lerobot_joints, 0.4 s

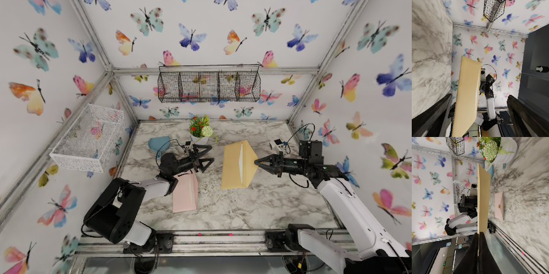R joints -1 63 51 -36 -67 40, 245 -155 264, 29 92 -28, 0 -29 -96, 0. L joints -24 91 32 67 44 -102, 305 41 233, 36 -93 9, 6 12 99, 89. Camera -52 60 796, 63 0 -77, -1 -100 0
{"right_j1.pos": -1.4, "right_j2.pos": 63.3, "right_j3.pos": 51.3, "right_j4.pos": -35.8, "right_j5.pos": -67.5, "right_j6.pos": 40.1, "right_grip.pos": 0, "left_j1.pos": -23.9, "left_j2.pos": 90.9, "left_j3.pos": 31.8, "left_j4.pos": 67.0, "left_j5.pos": 44.4, "left_j6.pos": -102.3, "left_grip.pos": 100}

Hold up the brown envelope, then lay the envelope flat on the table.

{"right_j1.pos": 2.4, "right_j2.pos": 56.6, "right_j3.pos": 43.1, "right_j4.pos": -6.4, "right_j5.pos": -63.6, "right_j6.pos": 71.5, "right_grip.pos": 0, "left_j1.pos": -23.9, "left_j2.pos": 90.9, "left_j3.pos": 31.8, "left_j4.pos": 67.0, "left_j5.pos": 44.4, "left_j6.pos": -102.3, "left_grip.pos": 100}
